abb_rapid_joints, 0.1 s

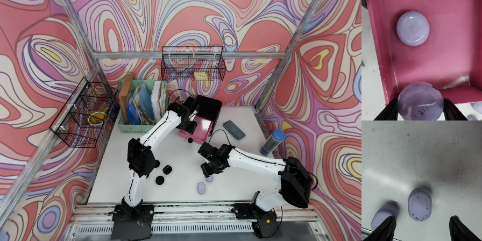R joints 51 87 58 -54 3 26, 185 -95 79, 13 6 -99, 40 -92 -1, 62. L joints -37 119 122 -72 -1 -7, 382 20 197, 29 -19 -94, -50 -86 2, 51. Camera -127 67 881, 64 -1 -77, -1 -100 0
T_ROB_R: MoveAbsJ [50.6,86.8,57.7,-53.8,3.5,26.3], vmax, fine, tool0;
T_ROB_R: g_MoveTo 61.6;
T_ROB_L: MoveAbsJ [-36.8,119.1,121.8,-71.9,-0.7,-6.6], vmax, fine, tool0;
T_ROB_L: g_MoveTo 50.6;

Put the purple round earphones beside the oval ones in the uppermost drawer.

T_ROB_R: MoveAbsJ [52.0,88.0,57.2,-54.9,2.5,27.8], vmax, fine, tool0;
T_ROB_R: g_MoveTo 62.3;
T_ROB_L: MoveAbsJ [-36.7,121.9,125.1,-72.7,-2.9,-9.6], vmax, fine, tool0;
T_ROB_L: g_MoveTo 34.1;
